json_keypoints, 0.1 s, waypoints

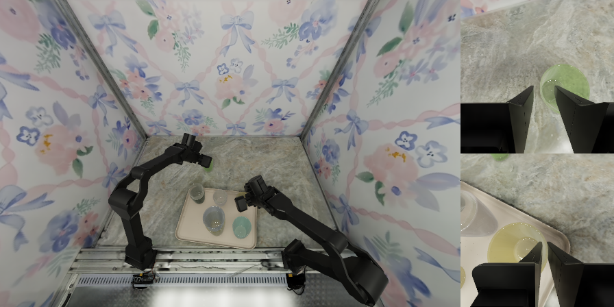R 252 -141 81, 48 27 -83, 39 -92 -8, 5. L 474 124 93, 49 -28 -82, -42 -91 6, 27. Camera -49 -45 795, 63 0 -78, 0 -100 0
{"right": {"points": [194.8, -174.1, 181.3, 247.6, -130.1, 82.2, 257.2, -152.8, 80.4]}, "left": {"points": [414.5, 157.8, 191.9, 463.9, 102.7, 94.6, 483.6, 145.6, 91.7]}}

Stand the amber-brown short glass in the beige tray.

{"right": {"points": [194.1, -175.3, 179.5, 247.3, -133.1, 80.1, 255.3, -151.4, 78.6]}, "left": {"points": [423.4, 153.2, 174.4, 473.4, 97.9, 77.4, 493.1, 141.4, 74.5]}}
